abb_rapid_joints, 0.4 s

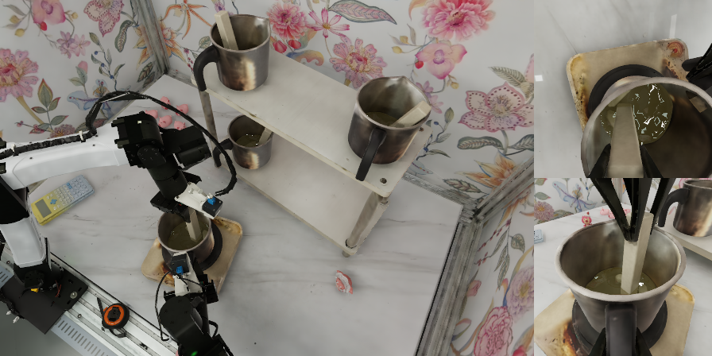R joints 68 70 15 35 23 8, 188 -20 126, 68 66 -31, 70 -71 1, 18. L joints -38 108 102 -78 14 49, 274 39 167, -7 -25 -96, -100 -2 8, 23. Camera 51 -301 880, 47 28 -84, 51 -86 0
T_ROB_R: MoveAbsJ [68.0,69.7,15.2,35.0,22.9,7.6], vmax, fine, tool0;
T_ROB_R: g_MoveTo 17.8;
T_ROB_L: MoveAbsJ [-38.2,108.5,102.3,-77.9,14.5,49.2], vmax, fine, tool0;
T_ROB_L: g_MoveTo 22.9;

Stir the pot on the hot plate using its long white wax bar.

T_ROB_R: MoveAbsJ [68.0,69.7,15.2,35.0,22.8,7.6], vmax, fine, tool0;
T_ROB_R: g_MoveTo 0.0;
T_ROB_L: MoveAbsJ [-39.6,95.9,88.1,-74.2,12.9,49.4], vmax, fine, tool0;
T_ROB_L: g_MoveTo 0.0;
